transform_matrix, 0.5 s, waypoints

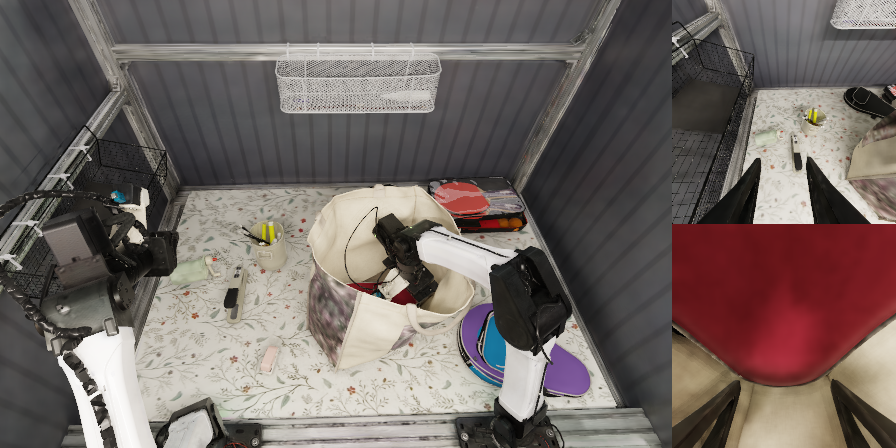R 345 -152 56, 21 -21 -95, 83 56 6, 94. L 264 357 359, 86 0 -52, 0 -100 0, 45. Camera -137 53 865, 64 -2 -77, -2 -100 0
right matrix: -0.520 0.827 0.214 0.345 0.803 0.558 -0.207 -0.152 -0.291 0.064 -0.955 0.056; gripper: 0.094
left matrix: 0.516 -0.002 0.857 0.264 0.000 -1.000 -0.003 0.357 0.857 0.002 -0.516 0.359; gripper: 0.045

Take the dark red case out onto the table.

right matrix: -0.511 0.834 0.208 0.345 0.805 0.550 -0.224 -0.159 -0.301 0.053 -0.952 0.055
